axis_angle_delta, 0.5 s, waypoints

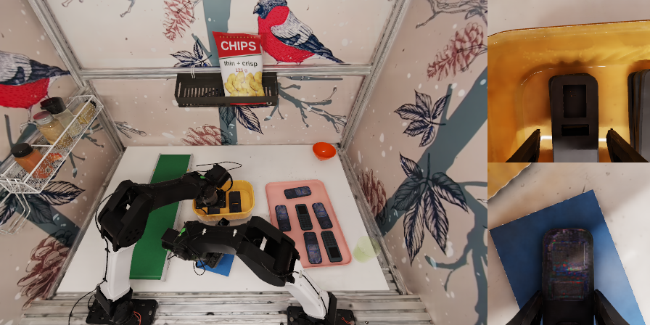R 193 36 25, 35 -23 -91, -55 -83 0, 46. L 385 72 35, 35 3 -94, 9 -100 0, 62. Camera -131 -86 847, 68 4 -74, 4 -100 -1

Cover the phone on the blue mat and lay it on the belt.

right position: 0.0 0.0 0.0; rotation: -0.42 -0.50 0.75 0.3; gripper: 3.5
left position: -0.4 0.0 -0.1; rotation: -0.05 1.00 0.00 1.0; gripper: 5.6
